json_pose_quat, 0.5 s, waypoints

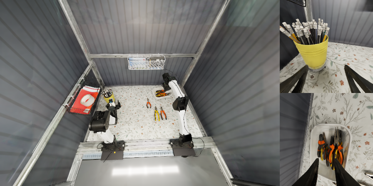R 555 -267 142, 36 -22 -91, -92 -26 -31, 35. L 401 344 117, 96 21 -16, 22 -97 4, 89. Camera -119 76 884, 64 -2 -77, -4 -100 0
{"right": {"position": [0.555, -0.267, 0.142], "rotation": [0.029, -0.763, 0.610, -0.214], "gripper": 0.035}, "left": {"position": [0.401, 0.344, 0.117], "rotation": [0.059, -0.754, -0.097, -0.647], "gripper": 0.089}}

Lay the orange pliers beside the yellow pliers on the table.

{"right": {"position": [0.548, -0.275, 0.126], "rotation": [-0.012, -0.758, 0.617, -0.214], "gripper": 0.036}}
